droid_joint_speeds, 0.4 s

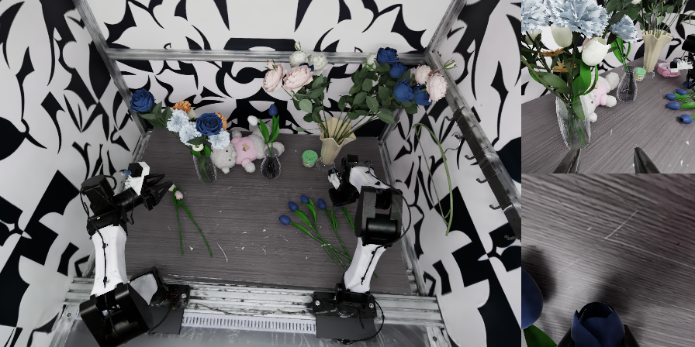R joints -3 113 77 -51 0 -23, 366 -326 33, 5 -1 -100, 32 -95 3, 26. L joints 29 55 42 -13 68 25, 287 281 277, 72 -67 -18, -67 -74 3, 38. Camera -164 -40 997, 56 3 -83, 5 -100 0

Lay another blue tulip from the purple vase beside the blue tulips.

[0.00, 0.00, 0.00, 0.00, 0.00, -0.01, 0.59, 0.00, 0.00, 0.00, 0.00, 0.00, 0.00, 0.59]
